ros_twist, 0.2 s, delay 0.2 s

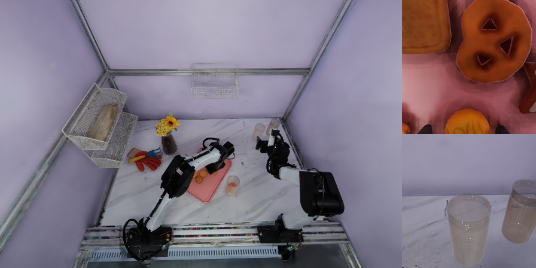R 453 -318 147, 97 -3 -23, -3 -100 1, 93. L 331 -6 17, 16 10 -98, 49 -87 -1, 47. Camera -118 67 899, 63 -1 -78, -2 -100 0

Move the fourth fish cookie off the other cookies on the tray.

right_twist: {linear: {x: 0.000, y: 0.000, z: 0.000}, angular: {x: 0.00, y: 0.00, z: 0.00}}
right_gripper: {position: 0.094}
left_twist: {linear: {x: 0.001, y: 0.014, z: 0.147}, angular: {x: 0.03, y: -0.03, z: 0.03}}
left_gripper: {position: 0.048}
